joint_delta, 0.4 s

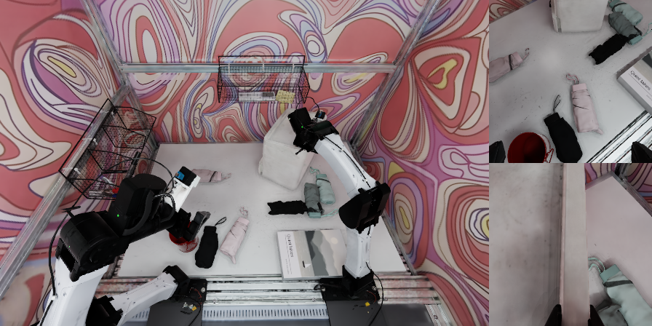R joints 23 118 127 -69 36 45, 481 -206 270, 61 -38 -70, -53 -85 1, 16. L joints -39 53 100 -89 -2 -1, 135 203 384, 59 -43 -68, -59 -80 0, 89. Camera -131 68 882, 64 0 -77, -1 -100 0

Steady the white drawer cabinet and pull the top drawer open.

R475454446584424370484
